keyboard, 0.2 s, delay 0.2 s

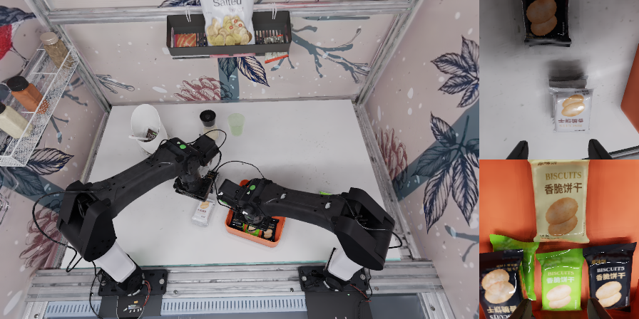R 32 805 263, 4 99 14, 93 1 -36, 47. L -152 759 328, -1 100 -1, 94 0 -34, 50. Camera 866, -2 85 52, 100 2 0

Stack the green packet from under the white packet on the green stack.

R> f7 s1 x1 L> x9
